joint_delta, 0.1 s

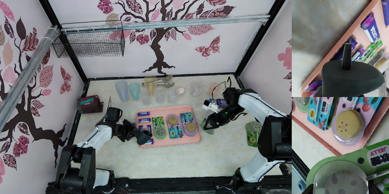R joints 1 99 72 -74 -33 -32, 266 -208 116, -16 55 -82, 45 -70 -56, 64. L joints -8 78 36 -25 33 -64, 261 187 66, 27 -56 -78, 69 -45 57, 33. Camera -120 76 886, 60 5 -79, 2 -100 -5

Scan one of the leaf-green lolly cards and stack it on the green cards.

R477527523454564608490 L500500500500500500467
